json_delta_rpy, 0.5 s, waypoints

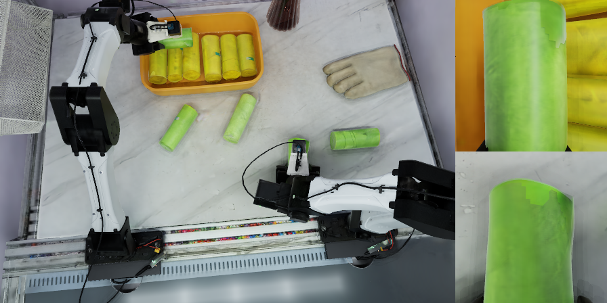R 168 -170 20, 64 -24 -73, -17 -97 16, 59. L 561 177 94, 36 -45 -82, -92 0 -40, 41. Camera -45 31 909, 30 -2 -95, -9 -100 -1

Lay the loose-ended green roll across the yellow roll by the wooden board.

{"right": {"position": {"x": 0.3, "y": 1.3, "z": 1.9}, "rotation": {"roll": 0.0, "pitch": 0.6, "yaw": -0.3}, "grip": 0.00}, "left": {"position": {"x": -1.5, "y": -0.9, "z": -12.1}, "rotation": {"roll": 0.5, "pitch": 1.3, "yaw": -0.1}, "grip": 0.61}}
